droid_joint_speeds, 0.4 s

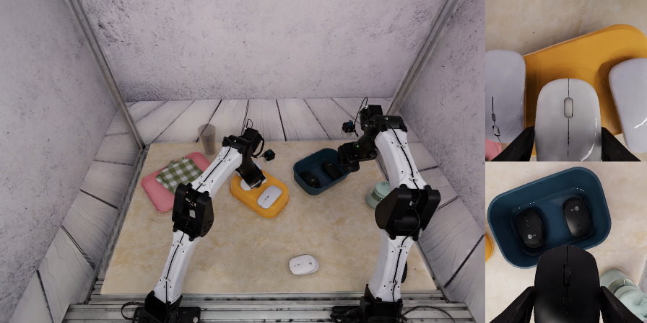R joints -3 123 129 -79 -5 -15, 475 -323 197, 32 5 -95, 20 -98 1, 61. L joints -28 137 134 -71 8 27, 454 29 111, 18 -25 -95, -84 -54 -2, 61. Camera -131 65 885, 66 1 -75, 0 -100 -1

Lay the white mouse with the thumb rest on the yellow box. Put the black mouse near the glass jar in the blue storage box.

[0.05, 0.30, 0.01, 0.24, -0.10, -0.34, 0.76, 0.01, -0.03, -0.05, 0.04, 0.01, 0.00, 0.74]
